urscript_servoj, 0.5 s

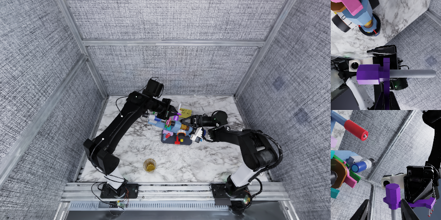R joints 17 97 44 74 -75 -103, 293 -44 258, -4 100 7, -54 -8 84, 40. L joints -32 97 107 -60 36 -101, 297 -2 322, 13 -77 -63, 78 -32 55, 7. Camera -132 55 878, 63 0 -78, 0 -100 0
servoj([0.2896, 1.7017, 0.7604, 1.2875, -1.3021, -1.7967]) # right
rq_move(148) # right
servoj([-0.5602, 1.7006, 1.8707, -1.0535, 0.6248, -1.7619]) # left
rq_move(237) # left

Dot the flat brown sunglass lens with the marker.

servoj([0.2919, 1.7091, 0.7665, 1.3637, -1.2635, -1.7846]) # right
rq_move(151) # right
servoj([-0.5585, 1.7092, 1.8760, -1.0647, 0.6237, -1.7555]) # left
rq_move(255) # left
